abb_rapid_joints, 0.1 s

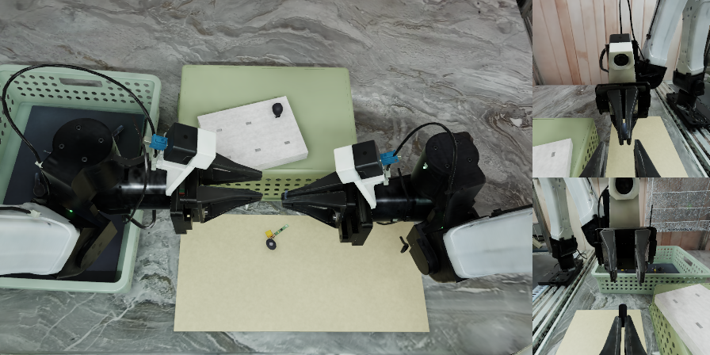R joints 17 99 24 68 -73 -4, 243 -61 154, 0 100 -3, 100 0 -5, 5. L joints -30 100 32 67 60 0, 249 -9 183, 0 -100 0, -100 0 1, 25. Camera 4 9 712, 43 -6 -90, -3 -100 6
T_ROB_R: MoveAbsJ [17.2,99.0,23.6,68.3,-72.8,-4.3], vmax, fine, tool0;
T_ROB_R: g_MoveTo 5.0;
T_ROB_L: MoveAbsJ [-30.2,99.7,32.5,67.4,59.6,-0.2], vmax, fine, tool0;
T_ROB_L: g_MoveTo 25.1;

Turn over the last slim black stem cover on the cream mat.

T_ROB_R: MoveAbsJ [17.7,98.3,24.6,70.2,-72.3,-3.3], vmax, fine, tool0;
T_ROB_R: g_MoveTo 1.6;
T_ROB_L: MoveAbsJ [-30.9,99.8,32.3,67.1,58.6,-0.2], vmax, fine, tool0;
T_ROB_L: g_MoveTo 25.2;
